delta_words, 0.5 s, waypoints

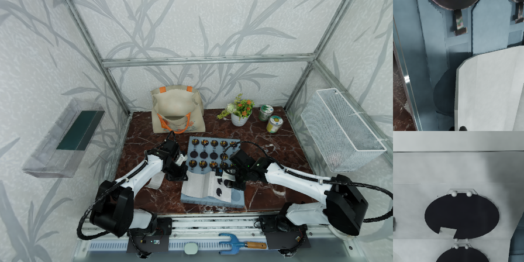R 135 806 282, -40 91 5, 16 1 99, 34. L -79 794 299, 49 87 -8, 86 -49 -13, 1. Camera 881, -3 80 60, 100 3 0

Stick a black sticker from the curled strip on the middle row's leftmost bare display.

R right 11 up 48 near 3 tipleft 1 close 4 L right 0 tipaway 0 close 1
